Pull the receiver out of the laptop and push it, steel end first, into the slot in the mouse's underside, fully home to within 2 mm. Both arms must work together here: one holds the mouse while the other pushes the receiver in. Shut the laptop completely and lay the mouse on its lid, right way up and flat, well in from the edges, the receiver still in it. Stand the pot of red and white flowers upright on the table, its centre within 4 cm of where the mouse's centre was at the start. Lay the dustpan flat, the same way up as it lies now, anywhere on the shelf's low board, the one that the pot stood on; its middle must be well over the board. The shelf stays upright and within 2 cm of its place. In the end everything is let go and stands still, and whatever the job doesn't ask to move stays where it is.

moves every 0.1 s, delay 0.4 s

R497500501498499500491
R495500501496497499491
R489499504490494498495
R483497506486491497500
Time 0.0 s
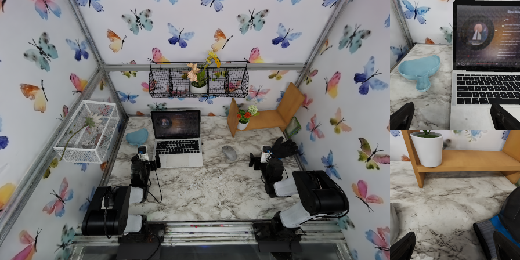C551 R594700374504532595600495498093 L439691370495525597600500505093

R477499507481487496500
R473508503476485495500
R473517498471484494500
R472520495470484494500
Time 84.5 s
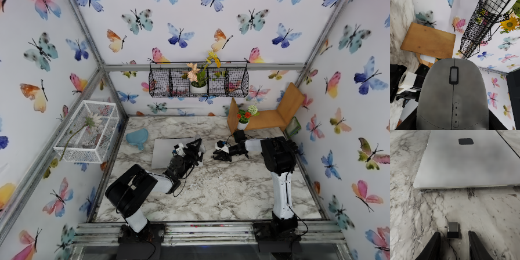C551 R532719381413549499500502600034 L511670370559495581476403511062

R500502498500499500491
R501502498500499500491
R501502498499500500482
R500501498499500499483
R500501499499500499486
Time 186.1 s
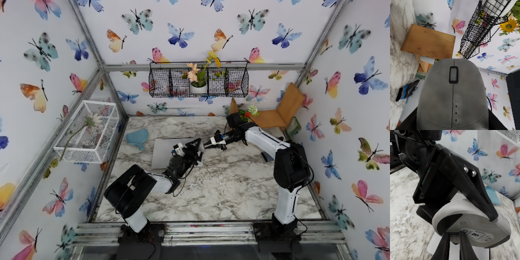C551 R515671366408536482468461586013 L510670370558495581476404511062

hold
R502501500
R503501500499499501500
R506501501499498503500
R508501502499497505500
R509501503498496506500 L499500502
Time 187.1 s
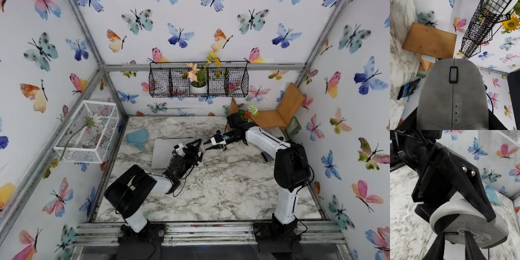C551 R515671366409536482467460585025 L511670370559496580477403512062

R507501508499500503500 L496502502
R507501509499501503491 L497502502
R507501509499501503491 L497503502
R506501509499501503486 L498503501
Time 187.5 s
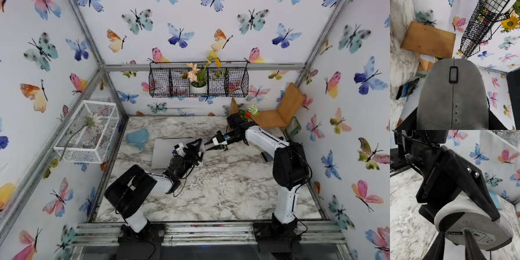C551 R516671365408533478465460585025 L511669370559495580476403511062

R506501508500501502488 L498503501
R504500507501501501491 L498504501
R503498505 L498505500
R503497504 L498506500
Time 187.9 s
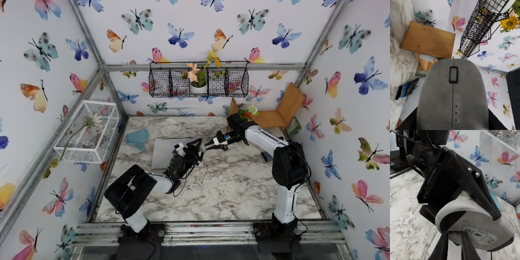C551 R516672365408530476465461585011 L512669370559494580476404511062

R502498503 L499506500
R501498501 L499506500
L499506500
L499506500
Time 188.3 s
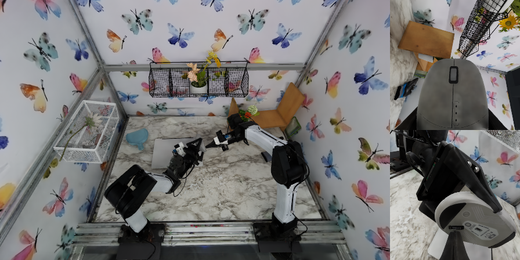C551 R517672366408530476465461585000 L512668370559494580476404510062

L499506500
L499505500
L499505500
L499505500
L499505500
L499505500
L499505500
L500504500
L500502500
hold
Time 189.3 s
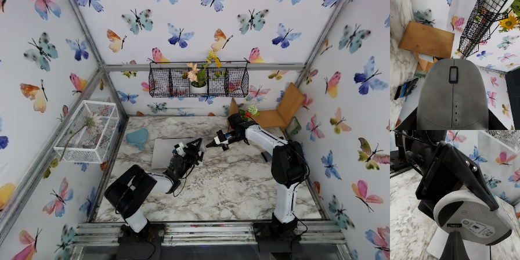C551 R517672366407530477466460585000 L512669370559494580476404511062

hold
hold
hold
hold
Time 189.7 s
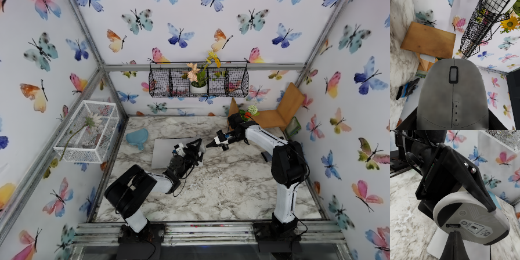C551 R517672366407530477466460585000 L511670370559495580476403511062

R499500500
R497500499
R494501499
R492502498
R492503498
R490503497
R490503497
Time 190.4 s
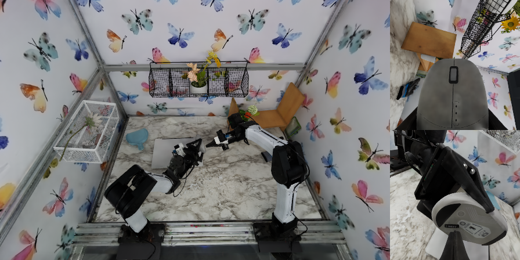C551 R517672367407530477466459585000 L511670370559495580477403512062

R491503497
R493503497
R495503497
R498502498498501498500
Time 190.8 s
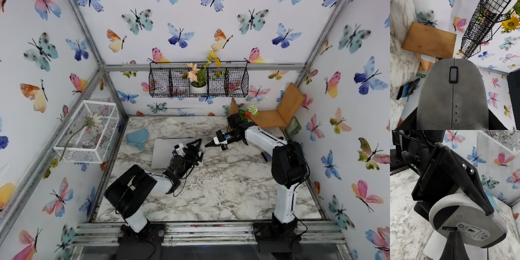C551 R516672367407529478467458584000 L511670370559495580477403512062

R502501499498501497500
R507500501499501496500
R510500503499501496500
R512499504500501496500
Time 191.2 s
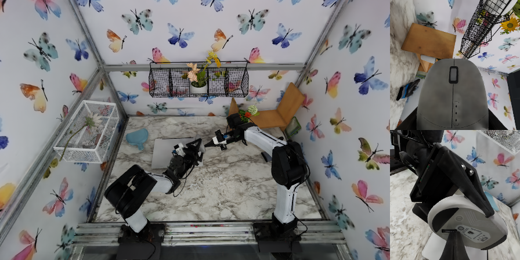C551 R515672367407529478467458585000 L511670370559495581477403511062

R510501505500501497500
R509504504499501496500
R507506504499501496500
R508506505499501496500
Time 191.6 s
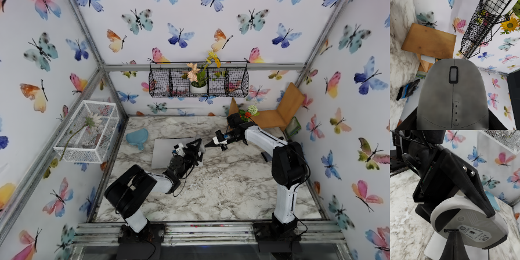C551 R516671367407530478467459585000 L511670370559495581477403511062

R509508507498501496500
R507508506498501496500
R505510505497501496500
R504514503496501496500
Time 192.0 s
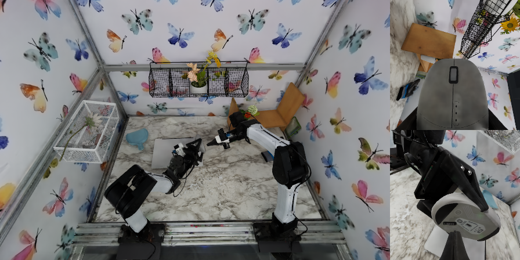C551 R519670367407531479467457584000 L511670370559495581477403511062

R503514503496501496500
R502514504496501496500
R501514504496501497500
R501513504496501497500
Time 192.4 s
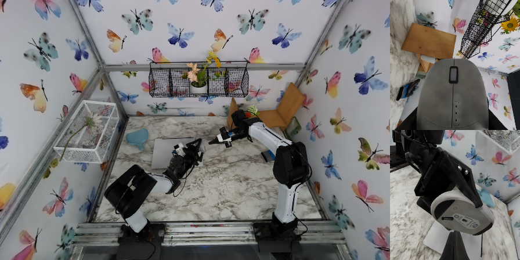C551 R521668368407532480467456584000 L511670370559495581477403511062

R501513504496501497500
R501512503497500497500
R501508502
R500503501
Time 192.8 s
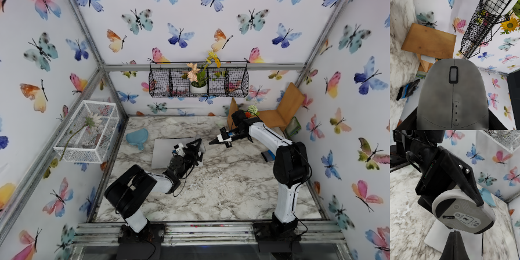C551 R521669368407532480467457584000 L511670370559495581477403511062

hold
hold
hold
hold
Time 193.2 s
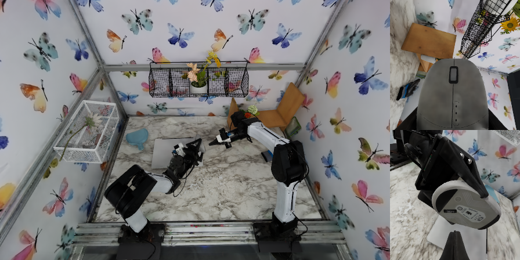C551 R521672369408534480466460585000 L511670370559495581477403512062

R508500502500503501540 L498502501500500503490
R515500504499506502540 L497503502500501505490
R529501507499510504540 L493506504500501510490
R538496508499514506540 L490508505500502515490
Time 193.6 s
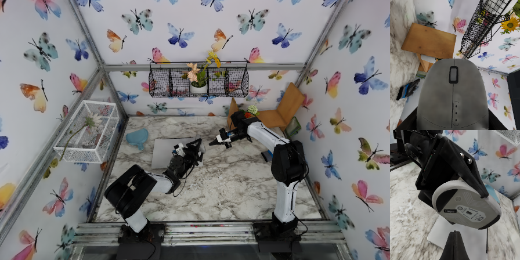C551 R521672369408535479466460585000 L511670370559495581477403512062

R538488508501515507540 L490506505500502517490
R537483509503515509522 L491505504501503518490
R536483509503514510506 L492506505500504518490
R538486510502514510500 L492507505500504519490
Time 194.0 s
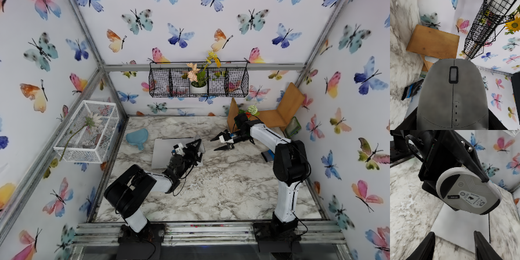C551 R528676371407535485472464589057 L510672371559500580481403513062

R525487507502509508500 L494504504500503514490
R525486506502509508500 L495504503501503515490
R528486505502510508500 L494505504501503516490
R536487504501513509500 L491504506501503518490
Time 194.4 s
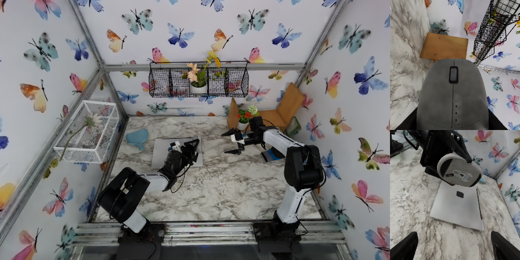C551 R542677374405531502490464593088 L506675372560510579497401515062

R528486505502510507500 L492500505502502513490
R527486506503510507500 L492500504501503514490
R528486506503510507500 L492503504501503516490
R535489505502512508500 L490504506501503518490
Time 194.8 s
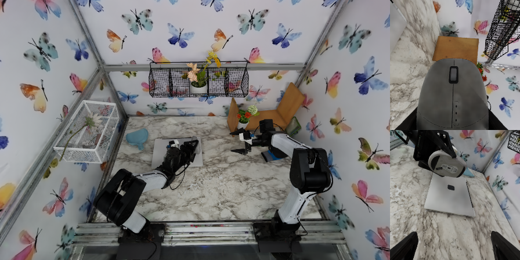C551 R552677377405527514504465594088 L504678373560520577511402517062

R528487504503509507500 L492500504502503514490
R527487507503509506500 L491502504501503515490
R527488508503510506500 L490502504501503516490
R533490510503512507500 L489502506501503517490
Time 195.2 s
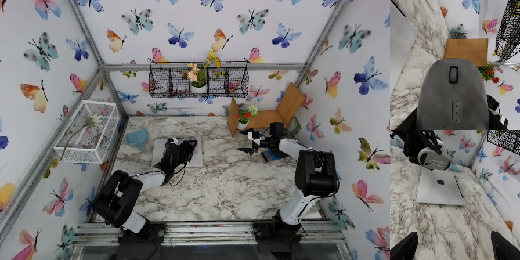C551 R563678380406523527519468593088 L502681375559529575525405518062

R536494516502513507500 L488502506501503518490
R533495523503512506500 L488504505501504519490
R529500528503511506500 L487505505500504520490
R518503520502507505500 L489503504501503515490
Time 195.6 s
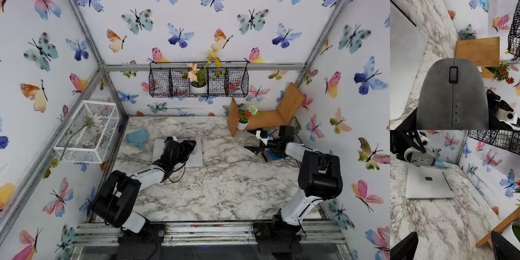C551 R574679384410519539533471590088 L499683376556538573538409518062

R519504523502508504500 L489505504500502515490
R521502528503509503500 L488507504500502516490
R526506535502511503500 L487508506500502518490
R522502529503509501500 L488506507500501515490
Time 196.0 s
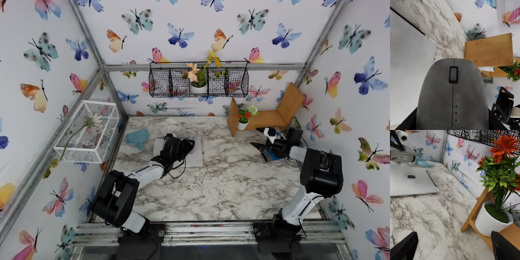C551 R586681391416514552548475584088 L496684378552548571554417516062

R516500532503508501500 L485511508499501519490
R510499536504506501500 L481516508498501523490
R507499533504505501500 L483515508498501521490
R496502532503502501500 L480516508498501523490
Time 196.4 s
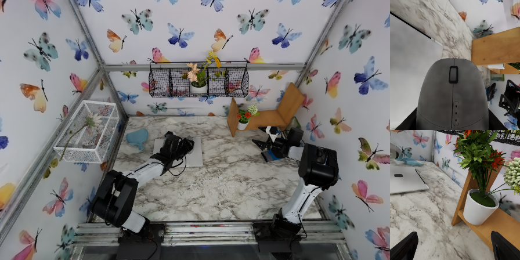C551 R591685398419512557554478581088 L495685378549553569562423514062

R483499532502498500500 L478518508498501526490
R479495531503497500500 L476519509498502529490
R480497524502497500500 L474520509498502531490
R489500512 L473520509497503532490
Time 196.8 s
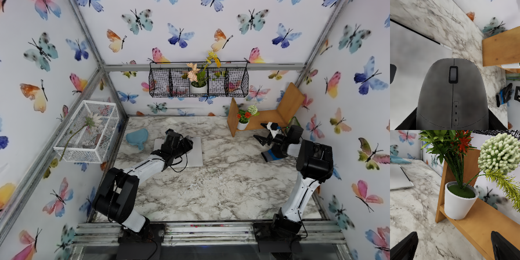C551 R596688408422511562559478578088 L492688380542561568574434513062

R495501506 L472520508497503533490
R497500503 L472519508497503533490
R497498502 L471519507497502533490
R497498502 L474522506497502530490
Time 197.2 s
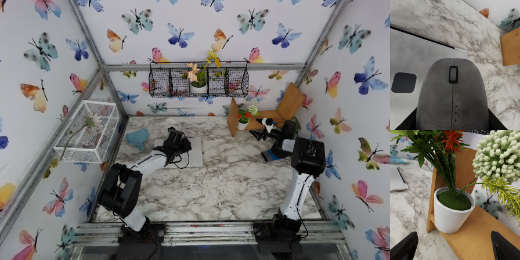C551 R591687416420510559556476579088 L488692383529570566587453511062

R497498502 L476525505497502527490
R497498502 L482519502497501520490
R497498502 L487517501498500514490
R497498501 L491514501500500510490
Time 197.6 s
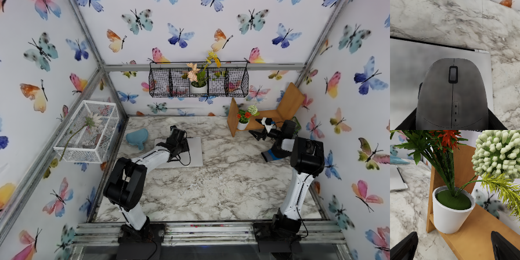C551 R591688417420510559556477580088 L482697386512576564597478508062

R498499500 L493514501500500508490
L494516501500500507490
L494518499499499506490
L494517498499499506490
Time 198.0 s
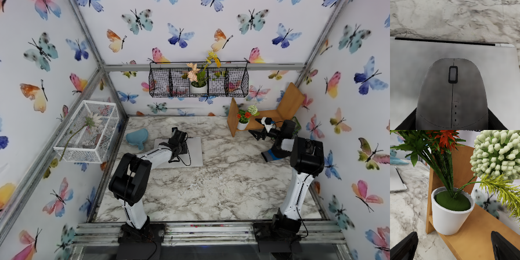C551 R591688417420510560557478579088 L478703387501579562600493507062

L494516497499499505490
L494515497500499505490
L494515498500499505490
L494514498499499505490
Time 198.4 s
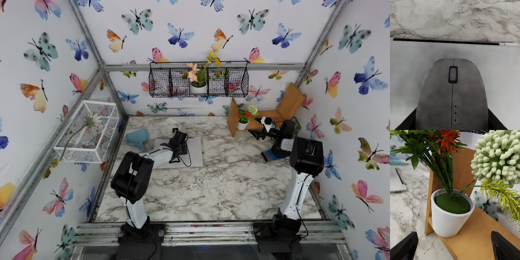C551 R590687418420509560557476579088 L478706387500579562600495506062

L495511498499499505490
L495508497499499505490
L495507497499499505490
L494507497499499505490
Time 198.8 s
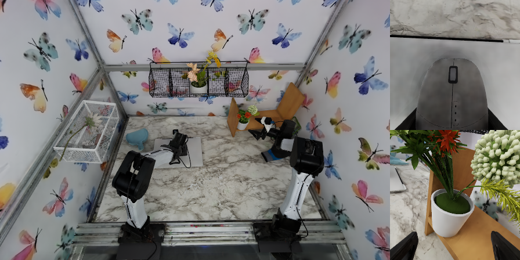C551 R590687418420509560557476579088 L477709387500578562600495506062

L494507497499499505490
L494507497499499504490
L496506497499500503490
L498503499
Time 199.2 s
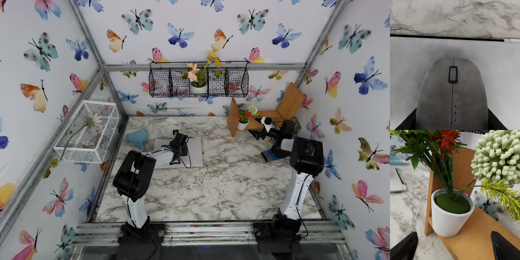C551 R590687417420509560557476579088 L478709387499578562600496506062

hold
hold
hold
hold
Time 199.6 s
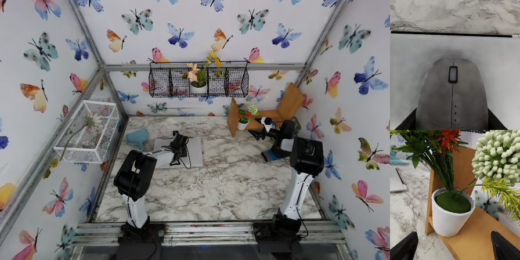C551 R590687417420510560557477579088 L476711387496579561600499507062

R497500502 L501500500
R494501504498500501500 L501501500
R487501508497499502500 L501504500
R480501513496498503500 L500507500
R478499516497497503500 L500509499
R481496517499497502500 L499509498
R486494515 L499507499
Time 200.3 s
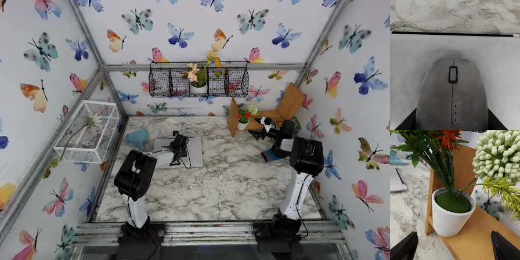C551 R590688417420510560557477579088 L476711387496579562600500507062

R492494511500499501500 L500504500
R493494509 L500504500
R494494509500498500500 L500504499
R492494510 L500504499
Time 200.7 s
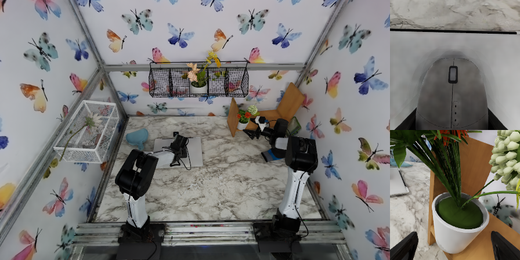C551 R582690421418510556554481582088 L476713387496579561600500507062

R492495509 L499505498
R491496507500498500500 L499505498
R492496507500498500500 L499506498
R495495507 L499505499
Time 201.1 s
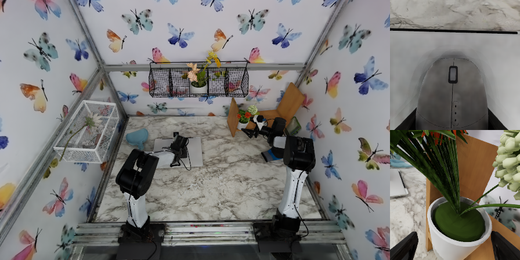C551 R580690423417510555553482583088 L476714387496578562600500507062

R497494506 L500504499
R498494504 L499503498
R498494504 L499503497
R498494504502499500491 L499503497499500500527
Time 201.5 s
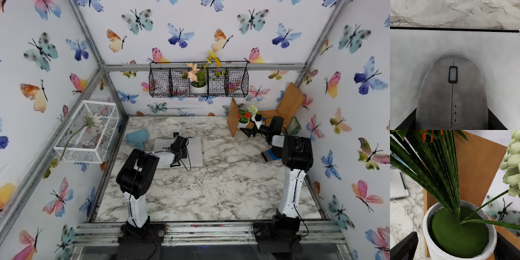C551 R578690424416510553551483584088 L476715387496578562600500507062

R498494504502499500491 L499503497499500500527
R498495503502499500482 L499503497499500500518
R499497501501499500482 L499503497
R499498499500499500482 L499502498
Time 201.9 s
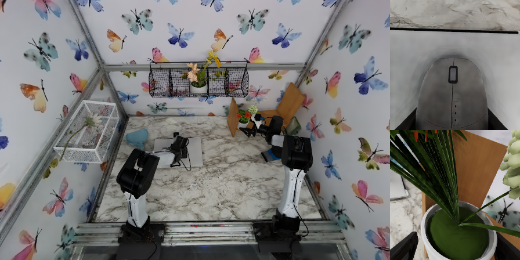C551 R578690425416510553551483584086 L476715387496578562600499507065

R499498499500499500482 L499502498
R499498499500499500491 L499502498
R499499499501499500491 L500502498
R499498499501499500491 L500502498
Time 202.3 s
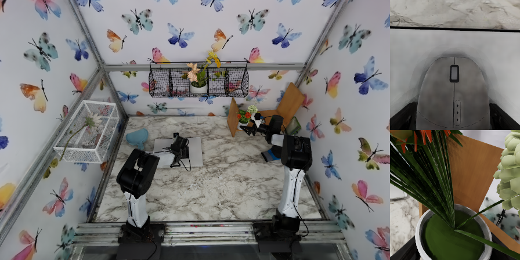C551 R578689426416510553551482584073 L476715387496578562600499507087

R499498499 L500502498
L499502498
L500501498
L500502498
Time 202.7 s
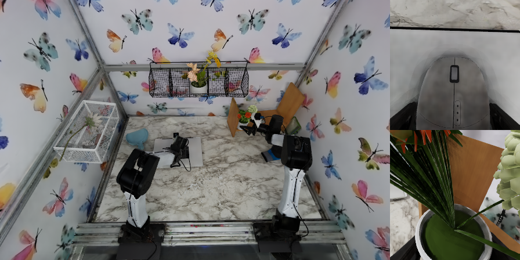C551 R578689426416510553551482584073 L476715387496578563600499507087

L500502498
L499502498
L500501499
L500501498
L500501498
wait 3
R501497499 L500497498
R503495499 L500492498
R508492498 L500480497
R513489497 L499467496
R523487491 L500455498
R531486486 L501444504504499499500
R533486474501505499490 L493445510507497498491
R532486464501508499490 L482453510509494499491
R524485466501507499490 L480465508508494500482
R511487470503505498490 L468473510509492500483
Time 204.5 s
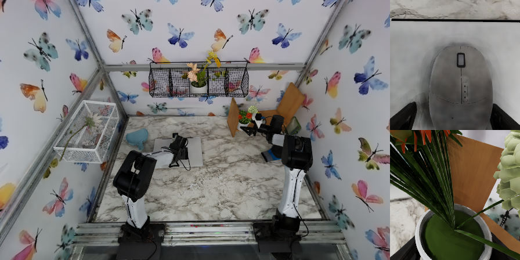C551 R578689424414509549548483586073 L475712383495582558600502506087

R502490472504504498490 L459478510510490501489
R496492468504504498490 L453479511511488502500
R486494473505502498490 L453477515514488502500
R477494478506499498490 L455474518516489503500
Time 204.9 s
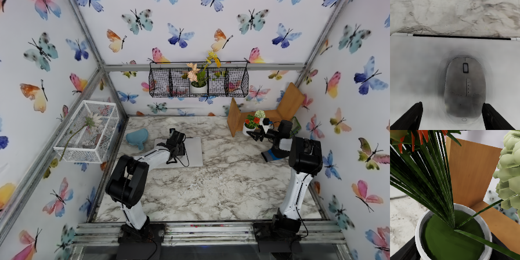C551 R586689413415510552551486585073 L471702383494580560600501509069

R469497482507497498490 L454474519517489503500
R477495489505499498490 L467473519515492503500
R478496489504499498490 L468474519516492503500
R478497490504500498490 L466476519516492503500
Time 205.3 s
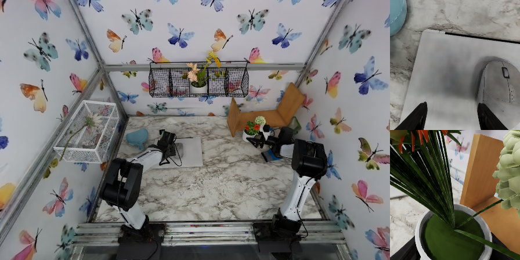C551 R583692403415510552550487585073 L457703382486580559598503521062

R471501486503499499490 L457479518517490503500
R477499490503500499490 L464477518516491503500
R478501491503500499490 L466477519516492504500
R482504493503501499490 L469478520515493504500
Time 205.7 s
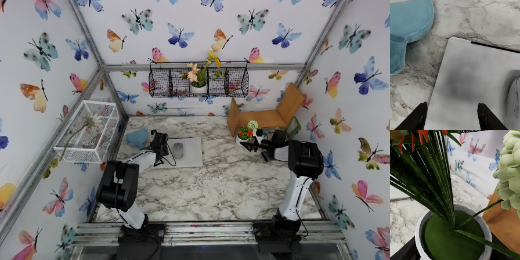C551 R572694398411510545544485589073 L447704383479576561596503529062

R481509491501502499490 L467481518514493504500
R484510493 L470483517513493503500
R489514495499504499490 L475486516511495503500
R496516499498505499490 L479489516510497503500
